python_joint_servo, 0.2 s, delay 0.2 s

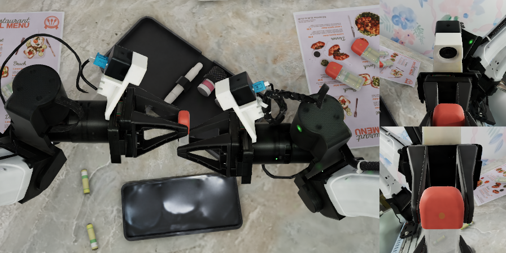R joints 30 97 28 66 -61 25, 235 -4 178, 0 100 -3, 88 -1 -47, 25. L joints -26 91 35 52 64 -22, 254 10 214, -1 -100 -2, -89 0 45, 28. Camera 3 -4 850, 36 0 -93, 0 -100 0
right.servo_j([0.523, 1.693, 0.490, 1.152, -1.057, 0.436])
right.gripper.move(0.025)
left.servo_j([-0.458, 1.585, 0.609, 0.906, 1.111, -0.389])
left.gripper.move(0.028)

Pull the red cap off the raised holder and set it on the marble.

right.servo_j([0.527, 1.704, 0.481, 1.021, -1.111, 0.436])
right.gripper.move(0.000)
left.servo_j([-0.447, 1.551, 0.656, 0.942, 1.084, -0.386])
left.gripper.move(0.000)
